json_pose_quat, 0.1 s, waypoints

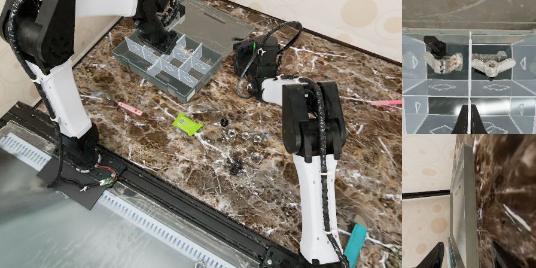R 530 119 33, 61 72 -33, -20 -26 -95, 54. L 397 293 59, 33 -4 -94, -13 -99 0, 2. Camera -93 -93 696, 40 22 -89, 48 -88 0
{"right": {"position": [0.530, 0.119, 0.033], "rotation": [0.544, -0.767, 0.273, -0.203], "gripper": 0.054}, "left": {"position": [0.397, 0.293, 0.059], "rotation": [0.009, 0.983, -0.064, 0.171], "gripper": 0.002}}

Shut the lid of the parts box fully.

{"right": {"position": [0.538, 0.135, 0.013], "rotation": [0.533, -0.776, 0.275, -0.196], "gripper": 0.062}, "left": {"position": [0.390, 0.295, 0.054], "rotation": [0.007, 0.984, -0.060, 0.170], "gripper": 0.000}}
